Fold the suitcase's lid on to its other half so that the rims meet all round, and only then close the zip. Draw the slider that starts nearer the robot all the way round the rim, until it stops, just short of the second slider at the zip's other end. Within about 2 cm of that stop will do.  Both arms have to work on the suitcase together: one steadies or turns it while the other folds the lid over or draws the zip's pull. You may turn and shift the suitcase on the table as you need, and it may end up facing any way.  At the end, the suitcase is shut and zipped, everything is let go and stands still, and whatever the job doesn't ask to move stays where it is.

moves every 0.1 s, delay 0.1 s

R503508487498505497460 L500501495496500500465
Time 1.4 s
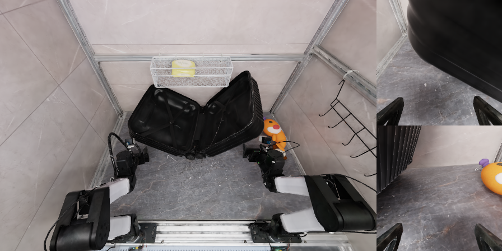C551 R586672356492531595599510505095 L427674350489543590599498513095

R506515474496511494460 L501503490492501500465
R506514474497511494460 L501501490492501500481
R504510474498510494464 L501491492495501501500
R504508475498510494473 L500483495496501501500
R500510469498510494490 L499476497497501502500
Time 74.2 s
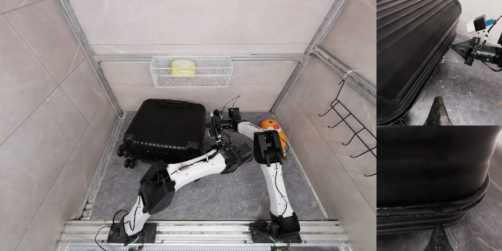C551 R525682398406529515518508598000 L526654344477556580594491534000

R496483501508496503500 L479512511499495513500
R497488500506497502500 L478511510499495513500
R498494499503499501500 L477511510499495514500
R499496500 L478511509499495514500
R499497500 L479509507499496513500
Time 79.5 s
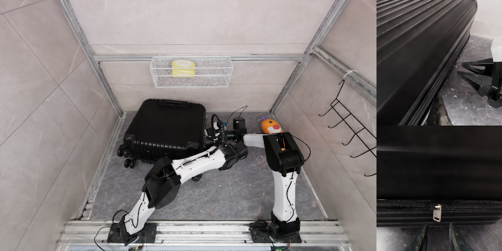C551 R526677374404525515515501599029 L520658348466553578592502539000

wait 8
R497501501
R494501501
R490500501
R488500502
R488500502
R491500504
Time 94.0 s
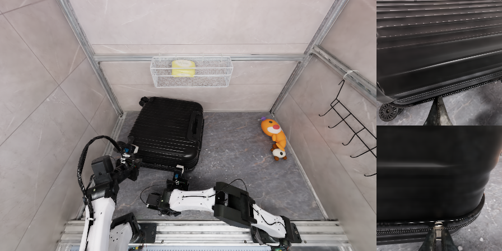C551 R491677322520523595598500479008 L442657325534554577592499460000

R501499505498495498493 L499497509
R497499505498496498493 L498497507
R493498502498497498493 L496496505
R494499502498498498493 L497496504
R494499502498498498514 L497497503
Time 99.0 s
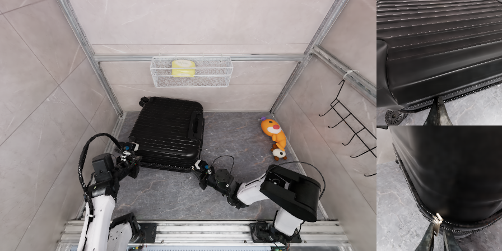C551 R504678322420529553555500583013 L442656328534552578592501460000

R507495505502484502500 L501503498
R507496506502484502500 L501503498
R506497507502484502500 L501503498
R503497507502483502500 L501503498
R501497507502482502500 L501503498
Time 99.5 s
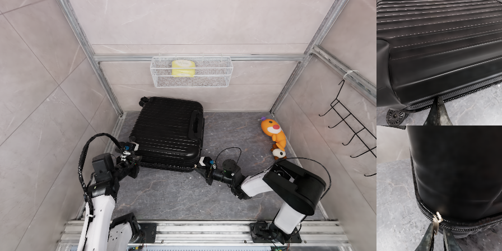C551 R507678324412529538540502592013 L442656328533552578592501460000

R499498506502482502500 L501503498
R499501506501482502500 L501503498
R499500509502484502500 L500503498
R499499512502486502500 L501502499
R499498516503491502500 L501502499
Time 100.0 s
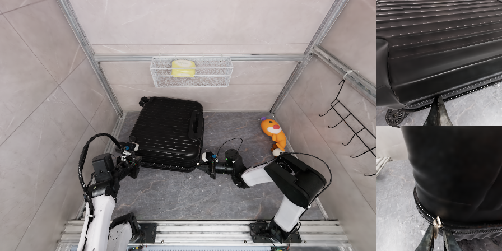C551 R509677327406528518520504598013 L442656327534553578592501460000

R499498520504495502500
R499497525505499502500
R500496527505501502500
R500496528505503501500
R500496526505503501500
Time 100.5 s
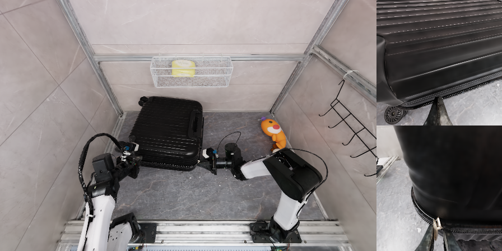C551 R510678331404528510512506599013 L442656327534553578592501460000

R499496524506503502500
R499495524506504502500
R499494524507504502500
R499494525507504502500
R498494524507504502500
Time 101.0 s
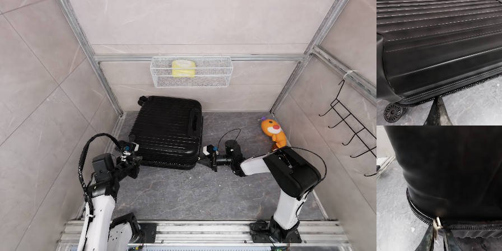C551 R510677334404528509512506599013 L442656327534553578592501460000

R497495521507504502500
R497495518506504502500
R497496516506504502500
R497496516506504502500
R497496516506504502500
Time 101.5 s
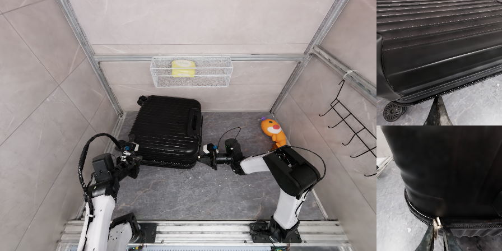C551 R511677336404528510512505599013 L442656327534553578592501460000

R497496514506504502500
R498496512505503502500
R498496512505503502500
R498496512505503502500
R498497507504500502500 L500501505
R498498501504496502500 L500502510499499500500
R499498506504496501500 L499500513
R500499511503497501500 L499496515
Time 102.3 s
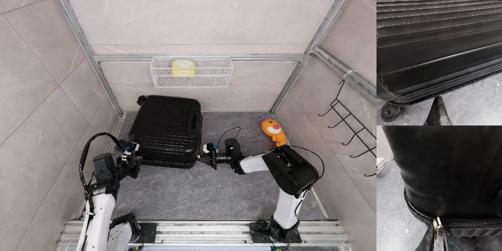C551 R510677337404527509511504599013 L443659328535555576591498459000

R501500520 L497492512503498501500
R502501526 L497488510505498502500
R503502536502500500500 L497487508505498502500
R504504539 L497488507504498502500
R504507539 L496489507504498502500
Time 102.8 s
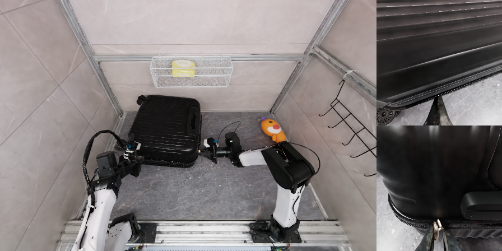C551 R511676347404526510510501599013 L443660330535556575591497459000

R504510538496498499500 L495490507503497502500
R504511537496498499500 L495491503502494501500
R504512537495498499500 L496494499500491501500
R503512522496498499500 L496494499501492501500
R503513523495498499500 L499496497500486501500
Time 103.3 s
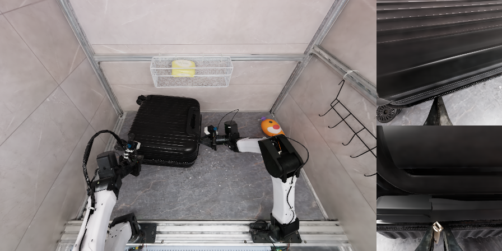C551 R513675365404526511511500599013 L443658330532556577593498463000

R504514525495498499500 L501502495498481500500
R504514535495498500500 L511502492500475500500
R505515539495499500500 L513499491502469499500
R505516534494499499500 L517497492503468498500
R505517530493498499500 L514495495504468498500
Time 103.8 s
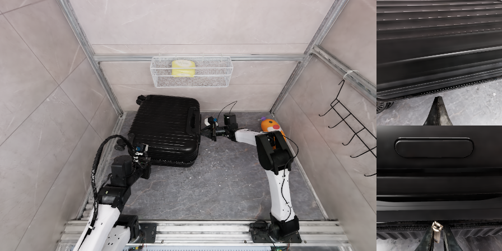C551 R514675382404526511511500599013 L456656325521554581597500476000

R504518523493498499500 L508496498505469498500
R504518522493499499500 L509496499505471498500
R504518520493499499500 L513493500505474497500
R505518522493499500500 L521488499506478497500
R504519513493499500500 L510484502507481496500
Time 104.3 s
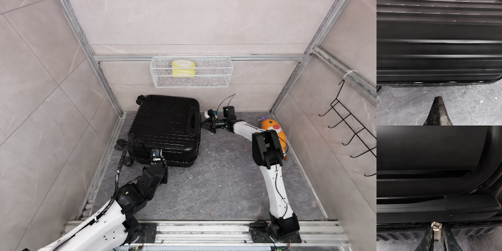C551 R515674395404527511512500599013 L469660321506556583600500493000

R504518514494500500500 L511486500506482497500
R504517517494501500500 L514490498504482499500
R504516523495503501500 L525491496503484500500
R504516523496505501500 L528494495502484502500
R503515522495507501500 L524496494502482503500
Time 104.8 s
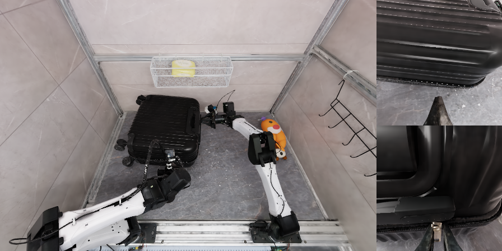C551 R516674404404526514514498599013 L483659320496556583600500505000

R502515520495507501500 L520492496504483502500
R502515515496506501500 L521492501504485503500
R501516510496505501500 L520493504504487505500
R501516505496503501500 L511493505504490505500
R500517504496503501500 L515493505504491506500
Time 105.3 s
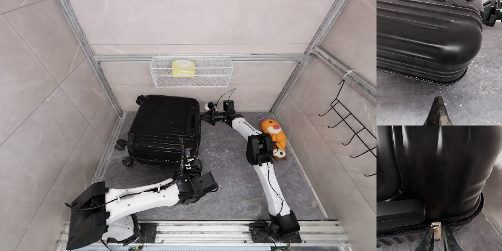C551 R516674409406526521521498598013 L497659320486557581599499517000

R499518504496502501500 L518493506503492507500
R499519502495502501500 L515493505503493507500
R499519500495500501500 L514494513503494506500
R499520498495500501500 L509495521503493507500
R499520498495499501500 L507494521503494507500
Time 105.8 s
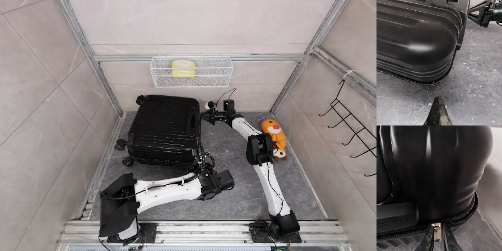C551 R516673411406525523523498597013 L508659323481557580597499523000

R499521497495499501500 L509495527503493507500
R499521496495498501500 L509496529502493508500
R499521496495498501500 L507495525503494508500
R499521496495498501500 L499497529503493508500
R498521496495498501500 L490497530502492508500
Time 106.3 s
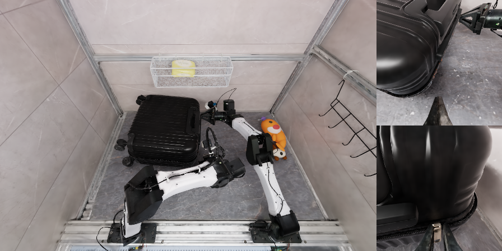C551 R516673411406525523523497597013 L517659333477557579596499529000

R499521496494499500500 L489495535502491507500
R499517495494499500500 L489496532502492507500
R498509495496499500486 L488498524502493508500
R498502495497499501486 L488499518501494509500
R498501496498499500493 L488499516501495509500
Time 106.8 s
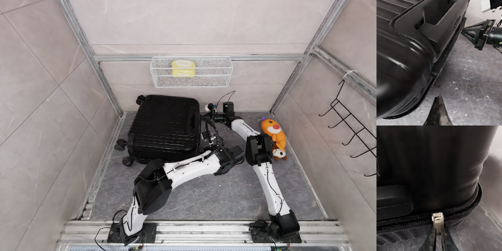C551 R517678411406525522523500597008 L517658344470557577592497538000

R498501496498499500493 L487498514501495508500
R498501496498499500493 L486498513502495508500
R498501496 L488498510502496507500
R499501496 L488498510502496507500
R499501497 L487498510502496507500
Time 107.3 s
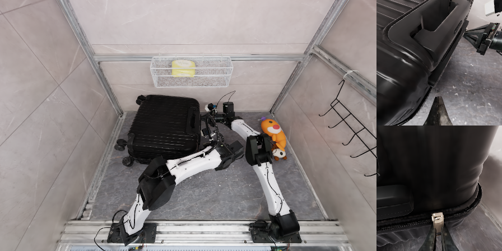C551 R517678411406525522523500597008 L517658347468557576591497541000

R500501497 L487498511502496507500
R500501497 L487498509502496507500
R500501498 L488499507502497507500
R500501498 L489499505502497507500
L489499504502498507500
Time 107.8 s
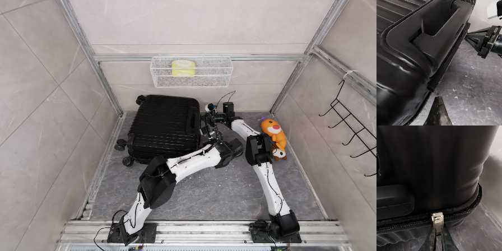C551 R517678411406525522523500597008 L516658349467557575591497542000

L489499504502498507500
L489499504502498507500
L490499503501498507500
L493500502500498506500
L496500500500499504500
L499498500
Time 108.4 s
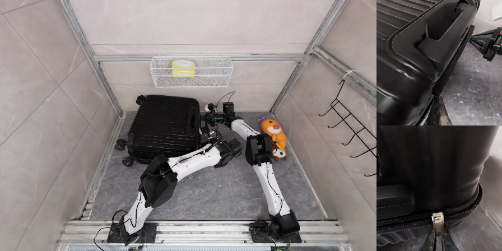C551 R517678411406525522523500597008 L514658350462554575590502544000

L499497499
L500498499
L501498500
L501498500
L501498500
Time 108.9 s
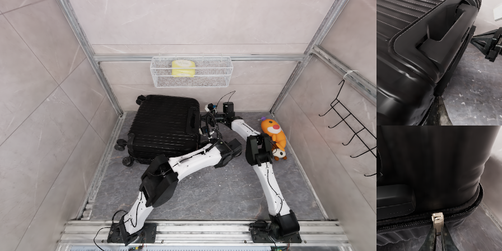C551 R517678410406525522523500597008 L513658350461553575590503544000

L501498500
L501498500
L501498500
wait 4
R497500501
R495500501499502500493
R494500502
R493500502
R492500502499502500514
R492500501499502500507
R491500501500501500505
R491496503507501500500
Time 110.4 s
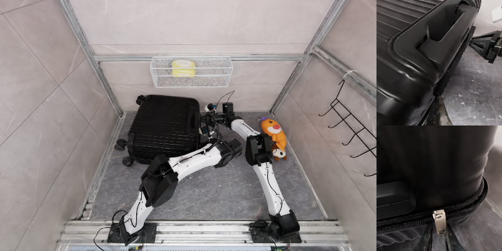C551 R516679409406527520523510597015 L513658350461553575590503544000

R492495504510500500485
R492494505511500500485
R492492506512500500491
R492492505512500500491
R492492505512500500492
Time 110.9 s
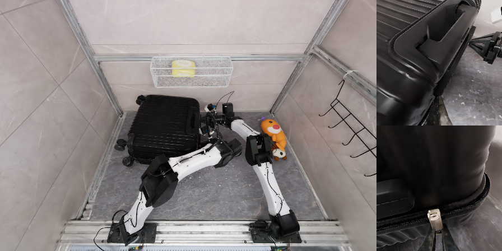C551 R516680409406527519523512596009 L513658350461553575590503544000

R492492506512500500492
R492493505510500499492
R492492505510500499492
R493493505509501500492
R493493504508501500492
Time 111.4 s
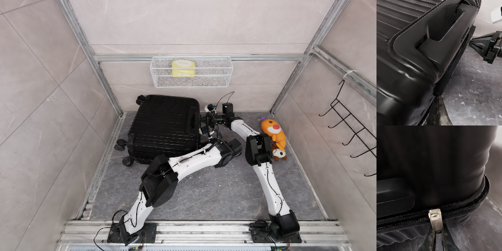C551 R516680409406527520523508597008 L513658350461553575590503544000

R494493504507501500492
R495493502504500500492
R496493501503500500492
R497493501
R498493500
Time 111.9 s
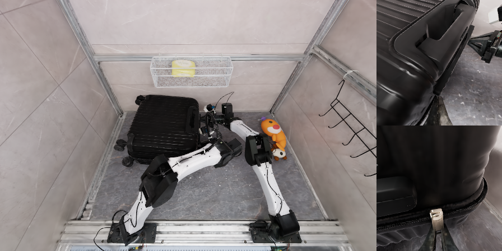C551 R515680410406527523524503597008 L513658350461553575590503544000

R498494500
R499494500
R499494500
R507498502500501501493 L492502504500500501500
R514502505500503500493 L485503508500499503500
R522503505499503500493 L480503506500499504500
R531505505499503499493 L480505503499499506500
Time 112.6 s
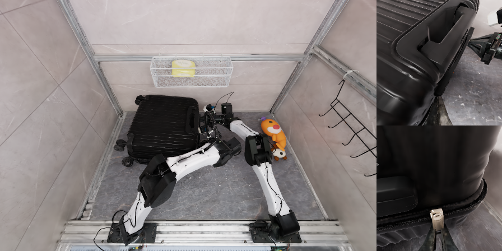C551 R515680410406526523525502597008 L512657351461553575589502545000

R532504500498501499493 L486507497499501506500
R533503496498499499493 L486507494499502507500
R532501491498499500493 L485507490499502507500
R535499488499499500493 L484506487499503507500
R538498485500503501493 L483507484499504508500
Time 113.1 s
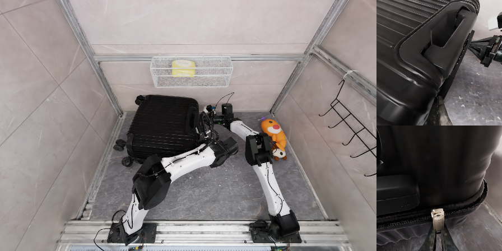C551 R515680408406526523524500597008 L510656350465553577591499542000

R541496485500506501493 L483506483499504508500
R544495482500511501493 L482506482499504508500
R546495483500514501493 L482506482500505507500
R547495479499517501493 L479506480500505507500
R546496477499518502493 L476505480501505507500
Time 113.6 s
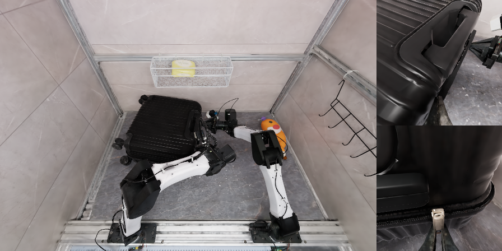C551 R520680397408526531532500595008 L508657341472553580594499533000

R545496475499520501493 L473505481501505508500
R543497474498521501493 L470505482501505508500
R541498473498522501493 L467505484502505509500
R539498472497522501493 L465505485502504509500
R537499472497523501493 L464505487502503510500
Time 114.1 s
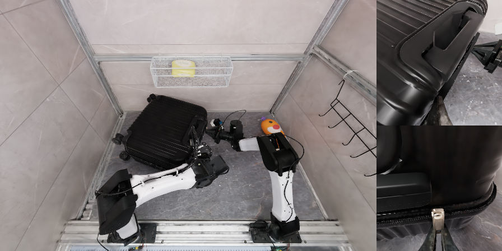C551 R525680383415526545547500588008 L504656332483554582597497522000

R536500471497523500493 L462505488503503510500
R534501471497524500493 L460506489503503511500
R533502470496524500493 L459506490503503511500
R531503470496525500493 L457506493503502511500
R531504471496526500493 L456506494504502511500
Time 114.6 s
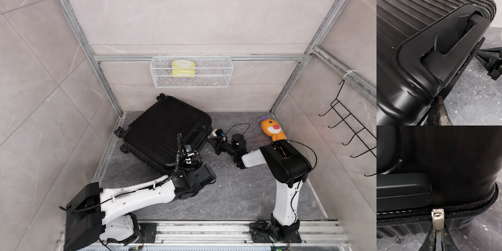C551 R527680367426528561564500577008 L496656324494555583599497510000

R530505471497526500493 L456506496504502511500
R529506471497527499493 L456506498504501511500
R527507471497527499493 L456506500504501510500
R526508471497528498493 L455506502504501510500
R526508472497528497493 L455505504504501509500
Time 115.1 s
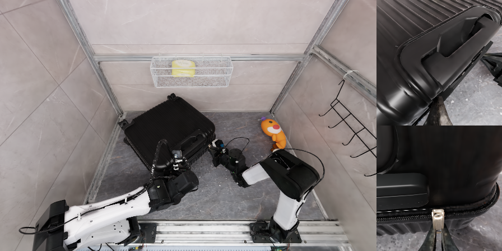C551 R526680351442529576580500560008 L485656318505555583600498495000

R525509472498528496493 L457505506504502509500
R523509472498528496493 L461505507504503508500
R521509472499527495493 L464504508504504507500
R518508473499526495493 L469503509504506505500
R516508473500526494493 L473502510504508504500
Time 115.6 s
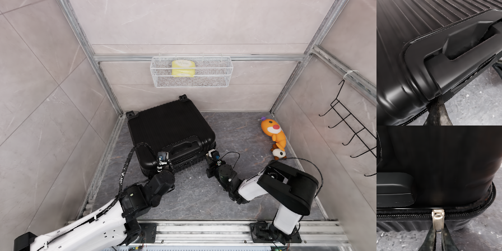C551 R522680338461529587591500541008 L471656316512555583599500486000

R513507474500525493493 L477500512505510503500
R509507475500524493493 L480497514506512502500
R506506477500523492493 L484493516507514501500
R503506478501523492493 L488491518508516500500
R501506479501522492493 L490489521510517500500
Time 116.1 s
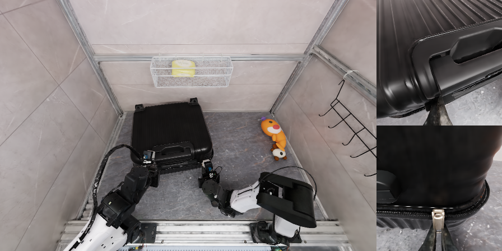C551 R516680327477529593597500524008 L459656318516555582598501481000

R500505480502522491493 L492487523511519500500
R501504482502521491493 L492485525512519500500
R501502482502521491493 L492485528512519501500
R503500485503520491493 L494485529512518501500
R504497486503520492493 L495484530511518501500
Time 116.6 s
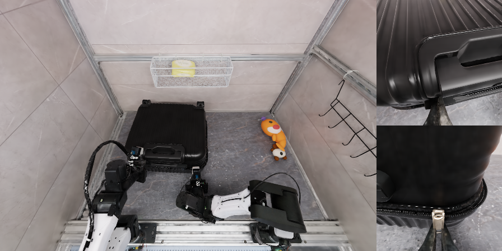C551 R505680319495531595600500505008 L446657323520555581597502475000

R505495488504518492493 L497484528511517501500
R505493490504517493493 L498483528511517500500
R506492492505515493493 L500483526511516500500
R505492494505513493493 L502483525510515499500
R506492496505511494493 L504483523510514499500
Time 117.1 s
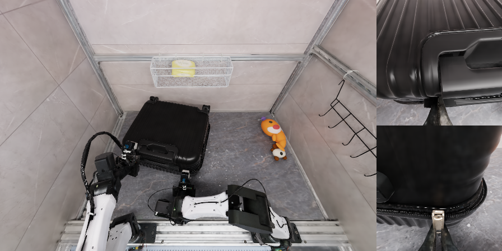C551 R495680314514532594599500485008 L438658330525556579595502468000

R505492497506509495493 L504483522510513499500
R505492498506507496493 L505484520510511499500
R505493499506505496493 L505485518510510499500
R504494502506504497493 L505488515508508498500
R503495505506503498493 L504491512506507497500
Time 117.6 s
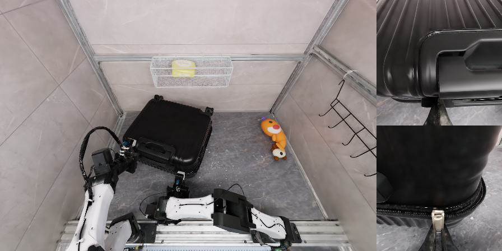C551 R491680313522531592597500477008 L436658333529557577593501464000

R508495510506500499493 L508494505504505497500
R512495514506498499493 L512496499503504497500
R514495514506498499493 L512497498503504497500
R515495515506500498493 L513500496502504497500
R516494517506501497493 L513502497501504497500
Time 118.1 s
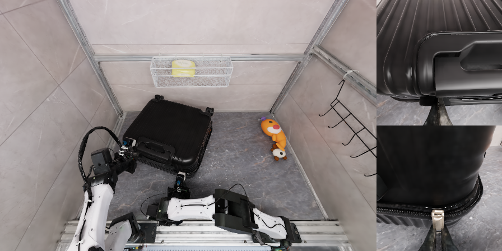C551 R492680313519531593598501480008 L437657333530556577593501464000

R519494517506502497493 L513505496501504497500
R521493518506502496493 L512507496500504497500
R523493519506503496493 L511509495499504497500
R524493519506504495493 L510510496498503497500
R524492519506504495493 L511511495498503496500
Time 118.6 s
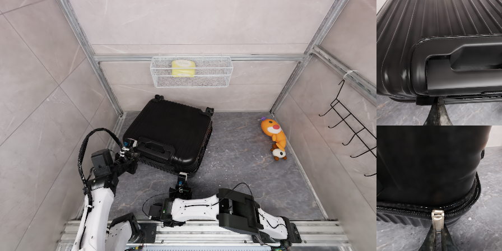C551 R494680312516531594598501483008 L439655331531554579592503462000

R523492519506504495493 L510512495497503496500
R523492519506504495493 L508512496497502496500
R521492519506505495493 L507511498497502497500
R521492519506505495493 L507511498497502497500
R521492519506505495493 L506511498497502497500
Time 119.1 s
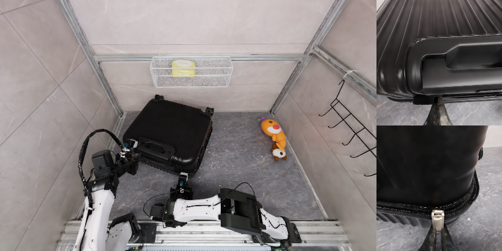C551 R494680312515531594599501484008 L440655331531554578592502461000

R520492519506505495493 L505511498497502497500
R520492518506505495493 L505510499498502497500
R520492518506505495493 L504507500499502498500
R519492518506505495493 L504502501
R519492517506504495493 L502497502
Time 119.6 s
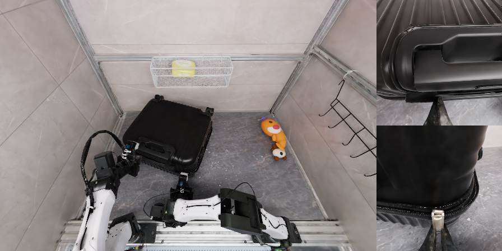C551 R494680312515531594599501484008 L441659330533556576592499461000

R519492518506504495493 L501496502
R518492518506504495493 L500497502
R516492518505505496493 L499498501
R516492517505505496493
R516492517505505496493
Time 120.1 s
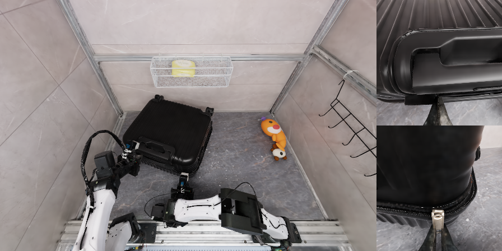C551 R495680312516530594599501484008 L442658330534554577591499460000

R516492517505504496493
R510493512505501496493 L499500501
R504493507505498496493
R496493499504496497493 L499499502
R492493495503495497493 L499499501
